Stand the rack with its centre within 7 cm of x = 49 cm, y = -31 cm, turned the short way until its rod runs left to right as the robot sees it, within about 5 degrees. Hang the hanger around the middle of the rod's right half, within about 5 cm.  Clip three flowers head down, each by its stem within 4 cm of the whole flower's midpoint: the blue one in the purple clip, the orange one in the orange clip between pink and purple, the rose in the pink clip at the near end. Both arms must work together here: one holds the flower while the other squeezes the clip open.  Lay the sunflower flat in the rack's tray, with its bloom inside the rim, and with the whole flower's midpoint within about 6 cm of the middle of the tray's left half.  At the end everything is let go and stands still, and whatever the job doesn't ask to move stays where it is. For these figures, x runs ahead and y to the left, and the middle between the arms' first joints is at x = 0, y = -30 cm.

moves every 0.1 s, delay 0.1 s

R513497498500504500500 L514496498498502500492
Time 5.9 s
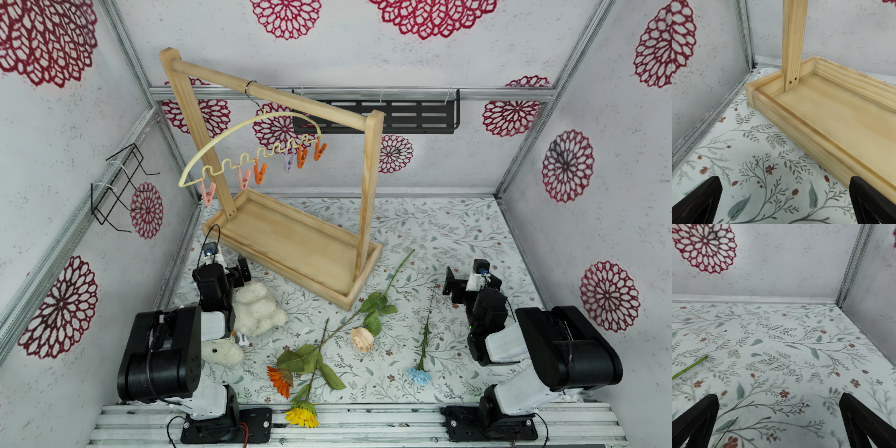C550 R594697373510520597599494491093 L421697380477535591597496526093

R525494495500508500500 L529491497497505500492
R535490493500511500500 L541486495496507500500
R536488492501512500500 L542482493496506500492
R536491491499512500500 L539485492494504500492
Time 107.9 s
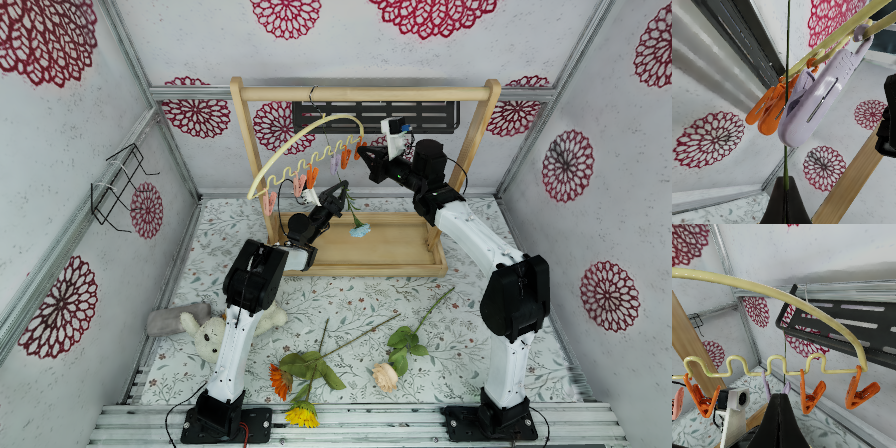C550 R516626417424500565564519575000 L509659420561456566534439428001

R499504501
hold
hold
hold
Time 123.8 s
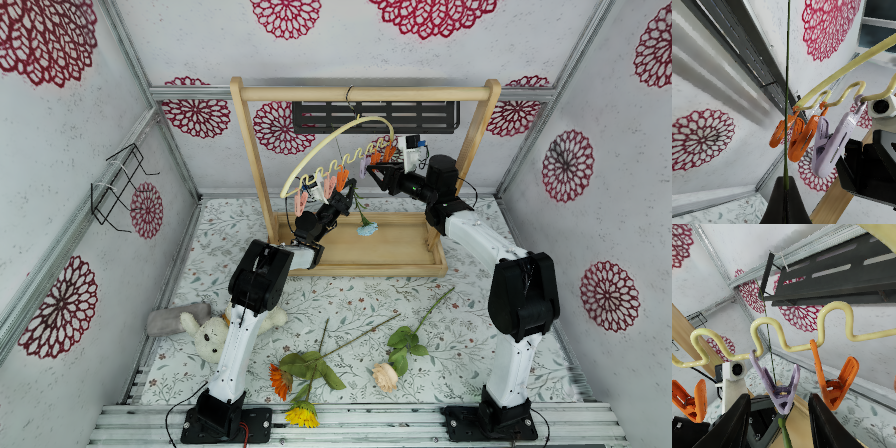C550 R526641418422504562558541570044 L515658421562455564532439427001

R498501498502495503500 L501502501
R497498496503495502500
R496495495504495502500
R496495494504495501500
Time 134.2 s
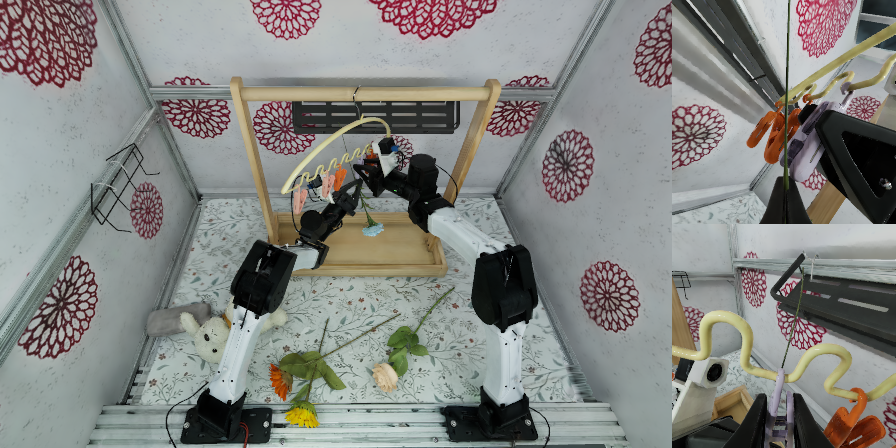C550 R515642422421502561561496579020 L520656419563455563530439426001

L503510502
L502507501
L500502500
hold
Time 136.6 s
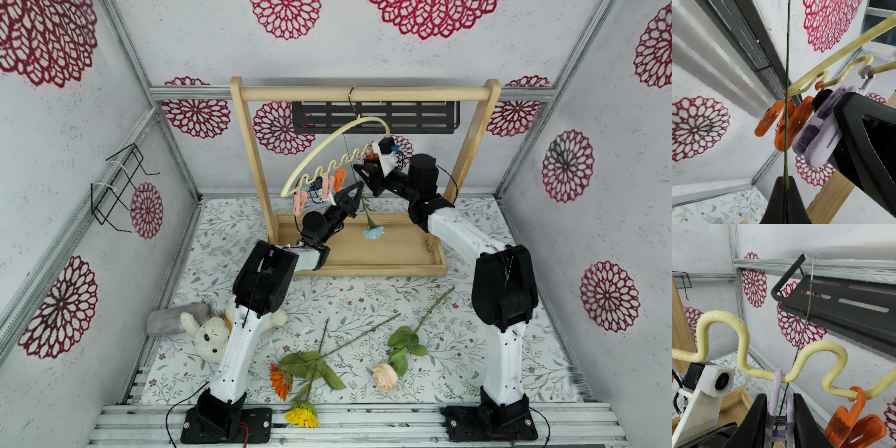C550 R515642422421502561561497579020 L521659420564457564531438428001

L508490495
L508489495
L508487495
L504487497
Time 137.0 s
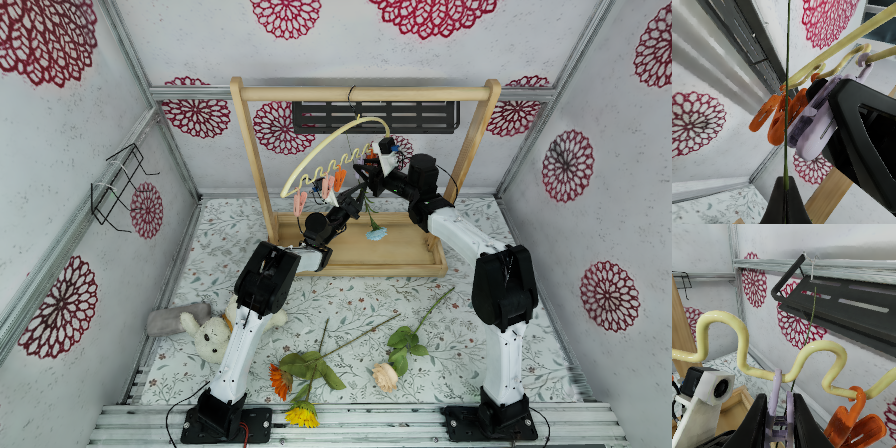C550 R515642422421501561561497579020 L523659418565458563530438428001

L502487498
L499487499
L499486499
L500486499
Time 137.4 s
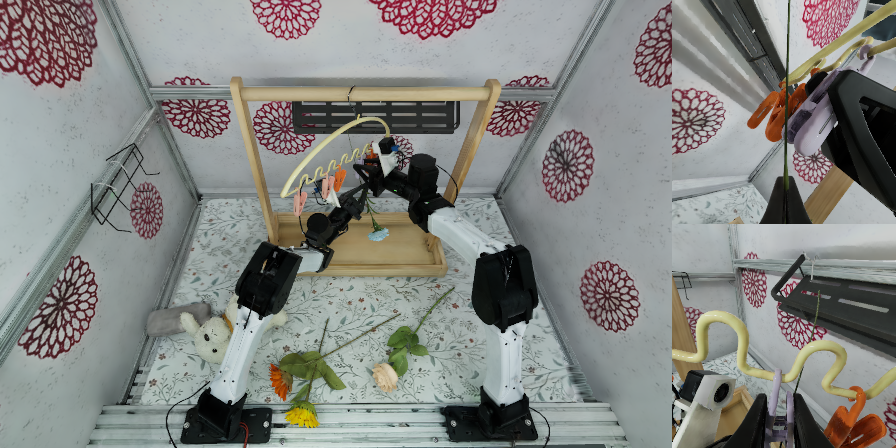C550 R515642422421501561561497579020 L524659418565458564530437428001

L500486499
L499487498
L500491498
L501497499
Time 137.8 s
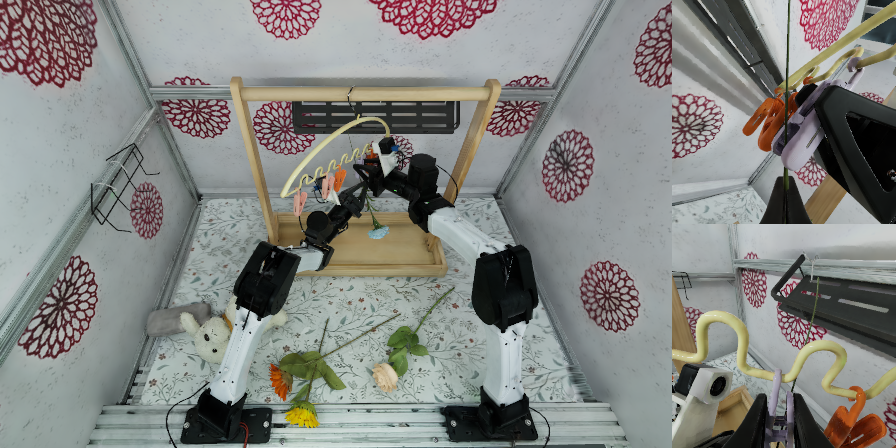C550 R515642422421501561561497579020 L524656418564457564530438428001

L501502501
L501504501
L500503501
L500503501
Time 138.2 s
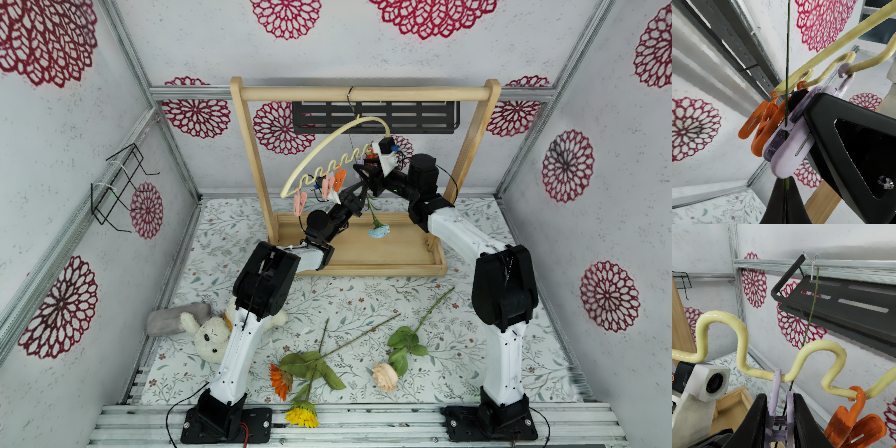C550 R515642422421501561561497579020 L524655417564457564531438428001

L500502501
L500502501
L500502501
L500502501
L500502501
L500502501
L500502501
L500502501
L500502501
L500502501
L500502501
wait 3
L498502500
L497502499
L497502499
L498502498
L498502498
L498502498
L499502498
L499502498
L499502498
L499501498
L499499498
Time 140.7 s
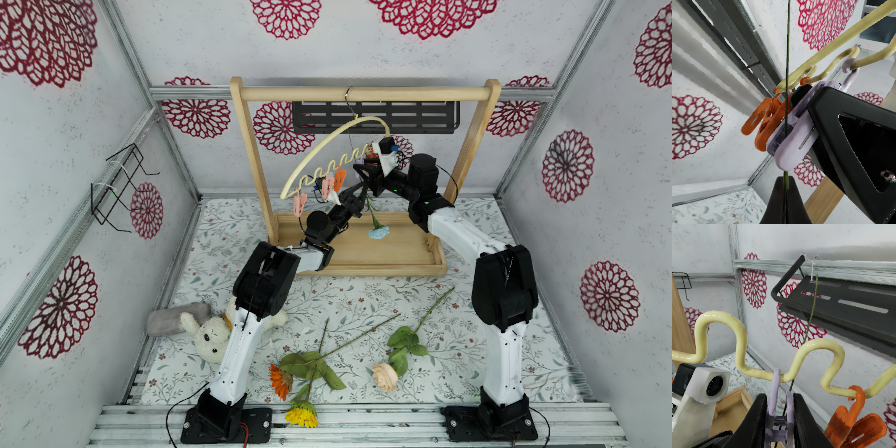C550 R515642422421501561561497579020 L524656417564458564531438428001

L499497499
L499497499
L500497499
L500497500
L500497500
L500498500
L500497500
L500498500
L500498500
L500498500
L500498500
L500498500
L500498500
L500498500
L500498500
L500498500
hold
L500498500
L500497500
L500497500
R500502500 L500497500
R500503500 L500497500
R500505501496500503500 L500497500
R501506502492500506500 L500497500
R501506503488500509505 L500497500
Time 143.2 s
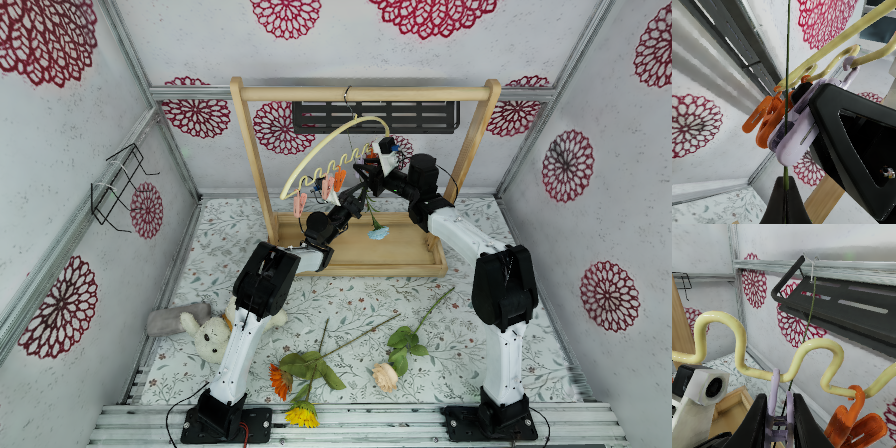C550 R515642422421501561561498579020 L524657417564458564531438428001

R502507504486500510505 L500496500
R501508504486500511506 L500496499
R500509504485499511500 L500497500
R500510504484499512500
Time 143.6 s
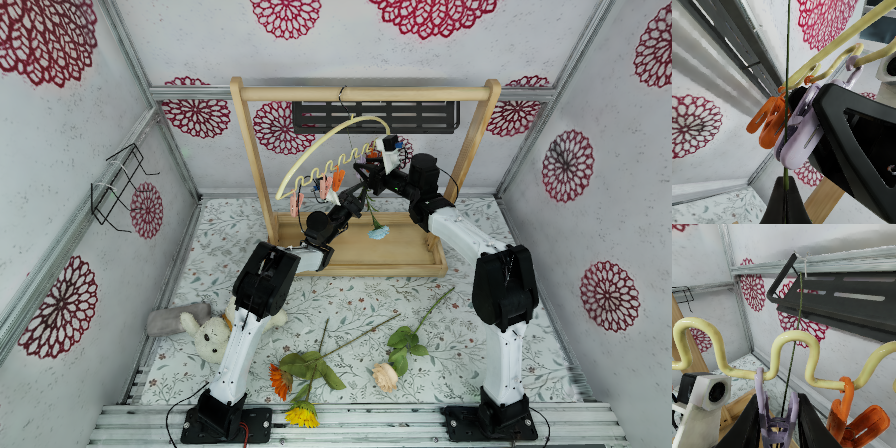C550 R516642422421501561561511578027 L524656417564458564531438428001

R500511505484499512500
R501511506484499512506
R502511507484500512506
R501511507488500509510
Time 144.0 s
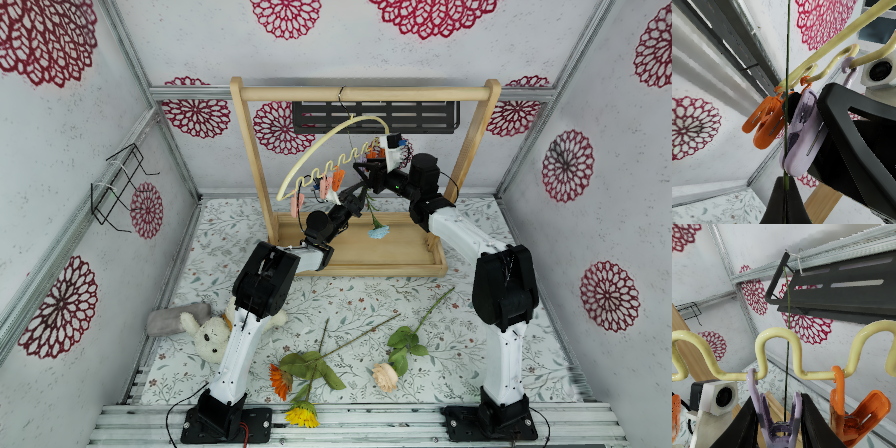C550 R516641422421500561559527576032 L524655417564457564530438428001

R498512505492499506506
R498514505494499503500
R498518506494500501500
R498519506495500500500
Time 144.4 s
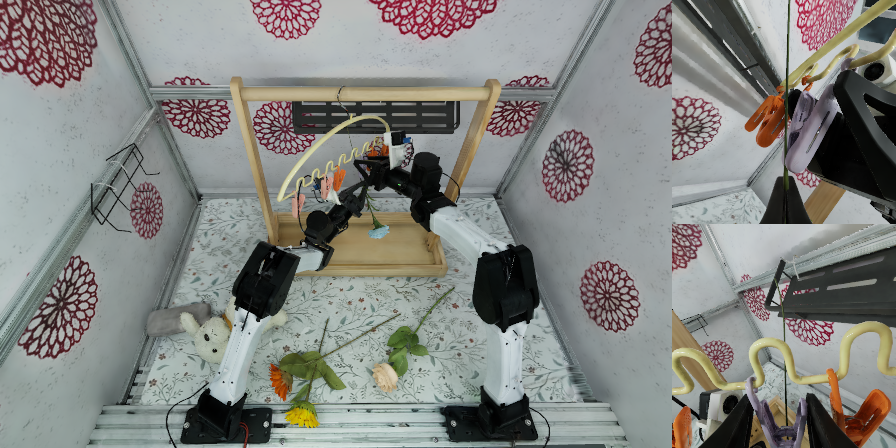C550 R517639422421498561557534575040 L524655417564457564530438428001

R498519506495500500500
R499518506495500500509
R499518506496500499509
R499516504497500499505
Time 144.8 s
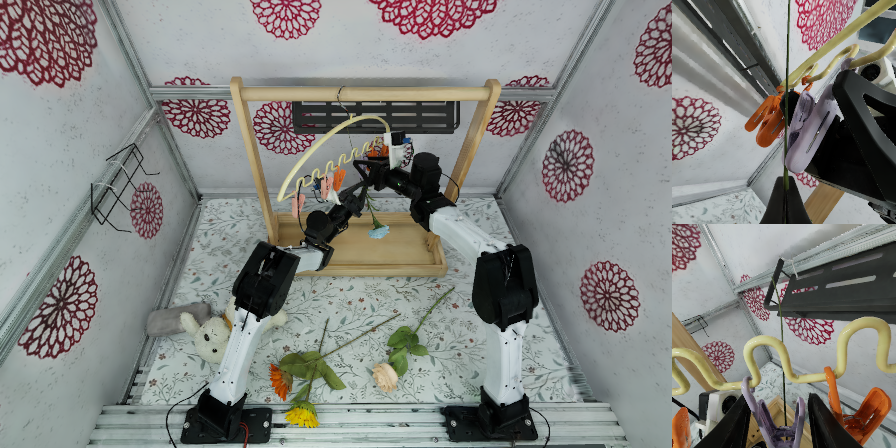C550 R517641423421499561556536574046 L524655417564457564530438428001

R499511503
R500504501
hold
R507501495
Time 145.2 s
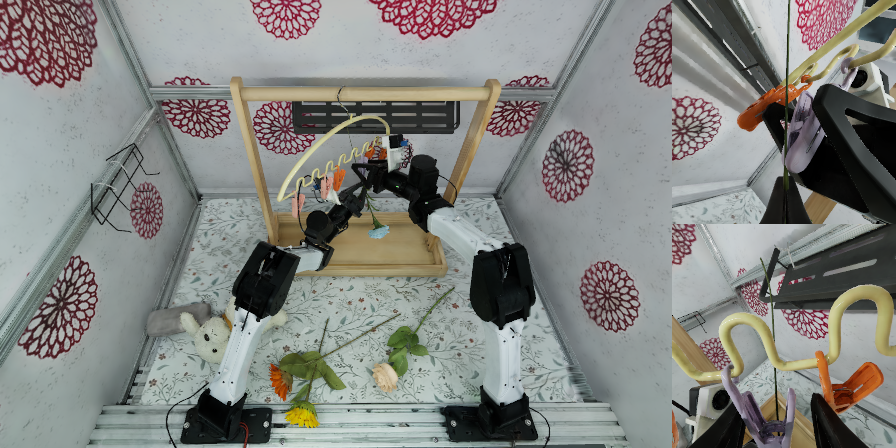C550 R516644424420500560556537574048 L524655417564457564530438428001

R513501490
R520501484
R525493480
R524479480504500501500
R522473481506500502500
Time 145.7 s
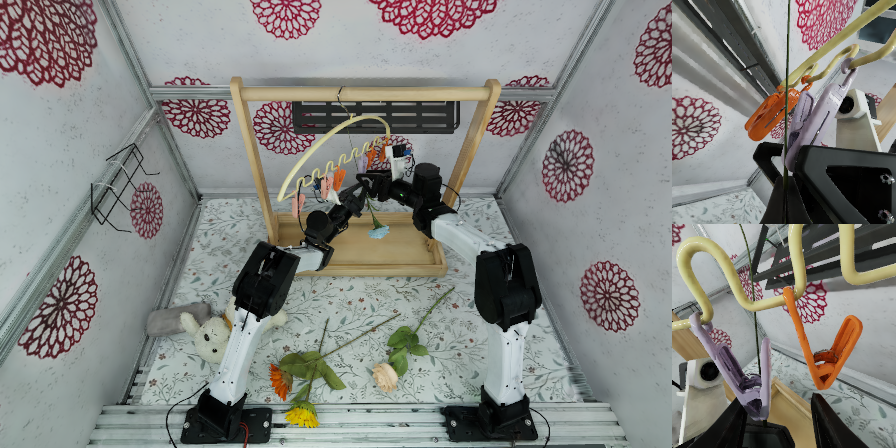C550 R521651421420505560557541572048 L524655417564457564530438428001

R518475483506500502500
R514480483504500501500
R510483484504499501500
R509484484504499501500
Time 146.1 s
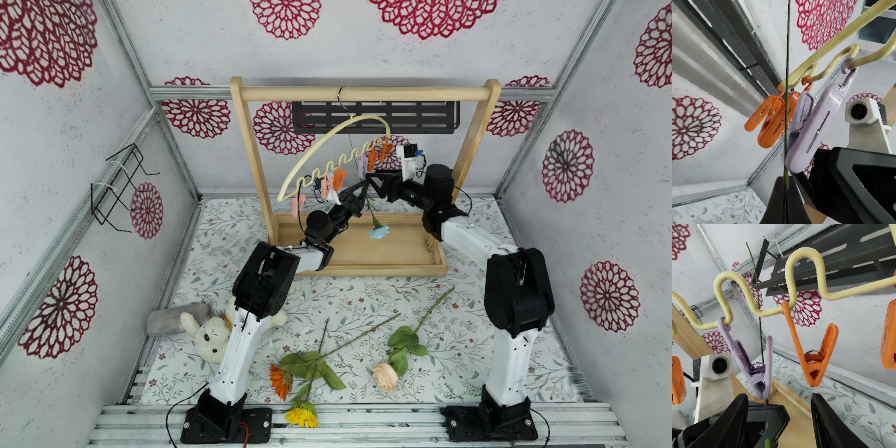C550 R526648418421503561557540572048 L524655417564457564530438428001

R509484485504499501500
R510483485504499501500
R509482486504499501500
R507482488504499501500
